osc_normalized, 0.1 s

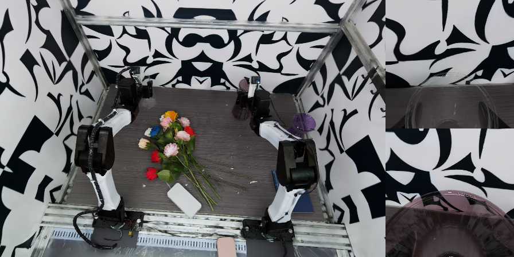R 566 -219 208, 96 12 -25, 13 -99 1, 78. L 585 274 209, 96 -6 -27, -6 -100 2, 66. Camera -121 -2 928, 54 3 -84, 6 -100 1

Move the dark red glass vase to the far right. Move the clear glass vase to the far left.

[-0.018, -0.080, 0.014, -0.007, -0.003, -0.062, 0.21, 0.025, -0.079, 0.025, -0.001, -0.011, -0.034, 0.47]
